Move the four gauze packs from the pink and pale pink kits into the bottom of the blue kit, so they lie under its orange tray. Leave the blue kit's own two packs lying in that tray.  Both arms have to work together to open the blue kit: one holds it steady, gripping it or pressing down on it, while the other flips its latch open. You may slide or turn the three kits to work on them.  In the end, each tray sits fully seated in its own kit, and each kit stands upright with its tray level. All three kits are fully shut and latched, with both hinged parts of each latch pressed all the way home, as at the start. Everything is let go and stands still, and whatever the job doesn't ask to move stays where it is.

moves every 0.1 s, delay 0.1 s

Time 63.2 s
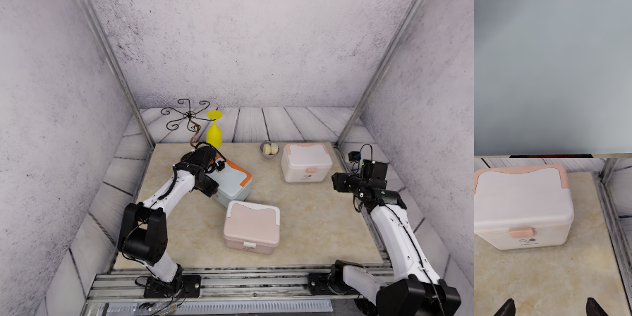C550 R605662369502565576600500496058 L474690369523593530579499439031

L500500500500500500495
L500500501500500500495
L500500501500500500495
L500500500500500500508
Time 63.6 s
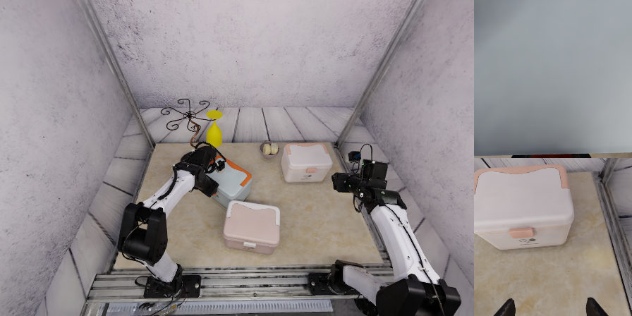C550 R605662369502565576600500496058 L474690369523593530579499439031

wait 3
L499499497498500501500
L498497493496500502500
L497488491495499503500
L496479489493499504500
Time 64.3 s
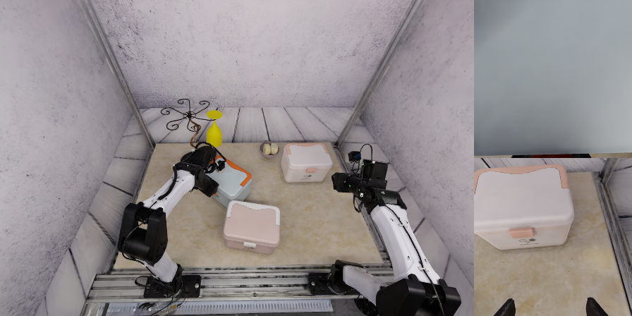C550 R605662369502565576600500496058 L474690369523593529579499439031

L497469491492499504500
L499463494492499505500
L503459499493499505500
L505458502493499505500
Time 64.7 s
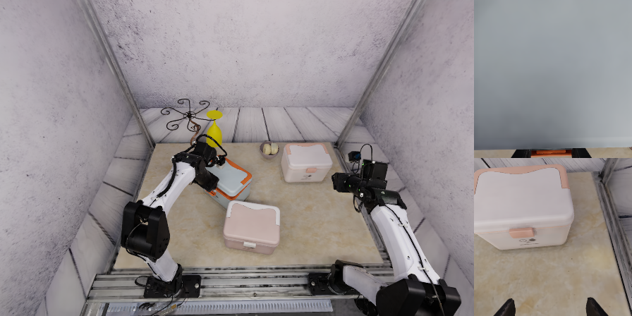C550 R605662369502565576600500496058 L475680369520595523580498440031

L509459507495499504500
L512460511497500503500
L513465514500500501500
L513469517502500500500
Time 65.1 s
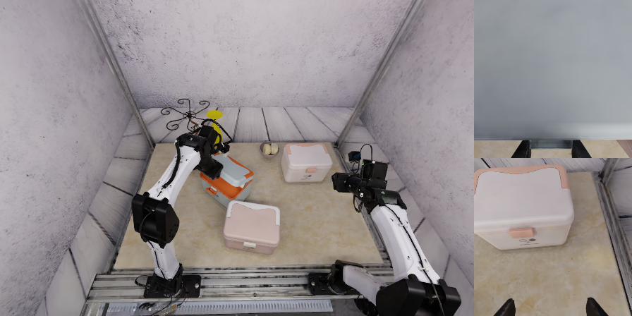C550 R605662369502565576600500496058 L479667376519596522579498439031

L507480510
L502489503
L499495498
L498496497
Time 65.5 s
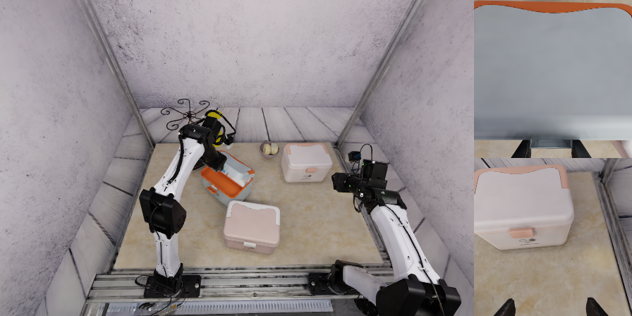C550 R605662369502565576600500496058 L482663379519595523579499439031

L498495497
L498496497
L498496497
L498496498
L499497498
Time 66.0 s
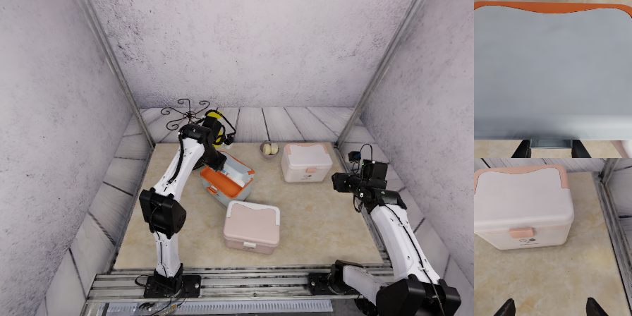C550 R605662369502565576600500496058 L481663378519596523579499439031

L499498499
hold
hold
L499499500501500501516
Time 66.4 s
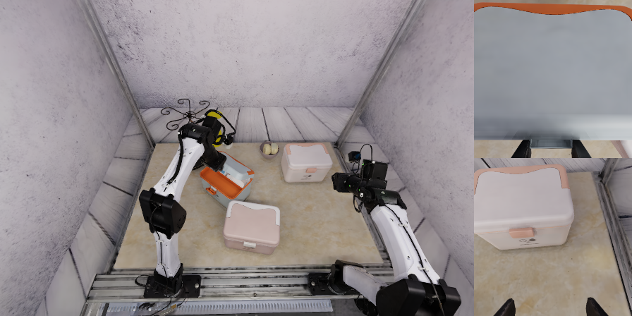C550 R605662369502565576600500496058 L481662378519596523580499440034

L499499500501500501516
L499499500501500501509
hold
hold
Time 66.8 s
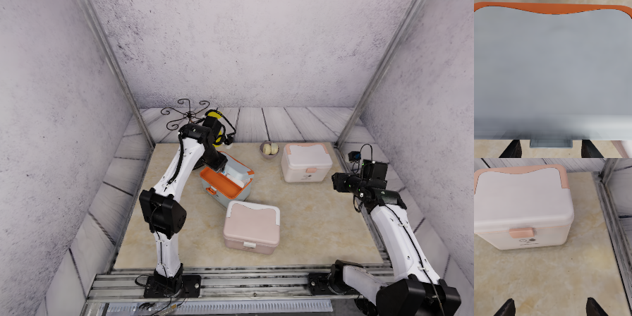C550 R605662369502565576600500496058 L481662378518596523580499440046

hold
L500494502503501498500
L500489503506502497500
L497487500511502493500
L494487496516502489500
L491498491519502485500
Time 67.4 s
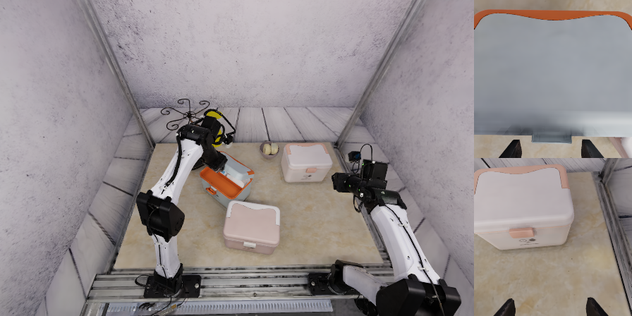C550 R605662369502565576600500496058 L480661376521594528580501439046

L490504495523502482500
L495513502525502481500
L502517510526503480500
L509517519528503479500
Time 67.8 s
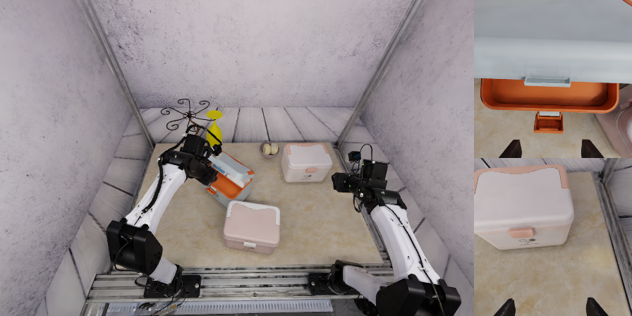C550 R605662369502565576600500496058 L475668368532584544581500441046

L512515524530503479500
L519505534529502480500
L525494542527501482500
L531488546522501484500
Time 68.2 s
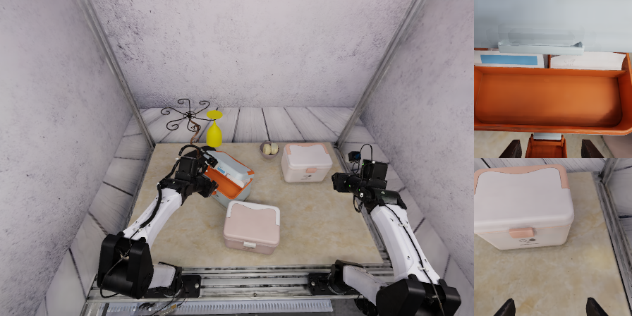C550 R605662369502565576600500496058 L477677372543567560581500441046

L533495543516502486500
L529495530509502490500
L521489520504502493500
L518474520503501495500
